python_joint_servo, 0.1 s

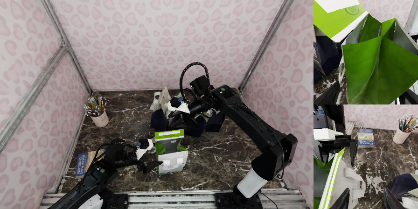R joints 29 96 100 -66 -49 -57, 265 -5 301, -14 81 -57, 99 17 0, 49. L joints -36 40 21 -1 36 9, 159 67 206, 27 -92 -27, -95 -30 6, 88. Camera -115 56 879, 63 1 -77, -1 -100 -2
right.servo_j([0.512, 1.684, 1.737, -1.149, -0.860, -1.001])
right.gripper.move(0.049)
left.servo_j([-0.626, 0.693, 0.364, -0.015, 0.629, 0.158])
left.gripper.move(0.088)

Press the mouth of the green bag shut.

right.servo_j([0.514, 1.693, 1.739, -1.132, -0.845, -0.981])
right.gripper.move(0.050)
left.servo_j([-0.586, 0.786, 0.406, 0.072, 0.799, 0.231])
left.gripper.move(0.089)
